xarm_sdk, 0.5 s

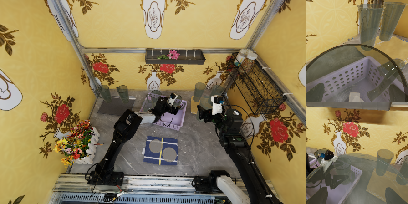R 337 -245 306, 93 31 -21, 31 -95 -1, 80. L 509 -113 108, 66 -70 -26, -73 -68 0, 90. Camera -120 16 883, 63 4 -78, 6 -100 -1
right.set_servo_cartesian([336.7, -244.9, 305.6, -178.1, -78.1, 16.3])
right.set_gripper_position(757)
left.set_servo_cartesian([508.5, -113.3, 108.4, -179.1, -75.1, -47.8])
left.set_gripper_position(847)

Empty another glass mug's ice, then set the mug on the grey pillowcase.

right.set_servo_cartesian([336.6, -244.9, 305.8, -178.1, -78.3, 16.4])
right.set_gripper_position(748)
left.set_servo_cartesian([510.2, -111.4, 107.4, -180.1, -74.9, -45.9])
left.set_gripper_position(636)
